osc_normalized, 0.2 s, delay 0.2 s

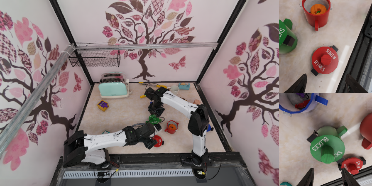R 275 -46 135, -4 4 -100, -61 -79 -1, 48. L 112 -18 114, 20 -57 -79, -89 -44 9, 63. Camera -139 68 879, 65 0 -76, -2 -100 -1

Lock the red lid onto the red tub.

[0.000, 0.000, 0.000, 0.000, 0.000, 0.000, -0.01, 0.000, 0.004, 0.000, 0.001, -0.002, -0.004, -0.34]
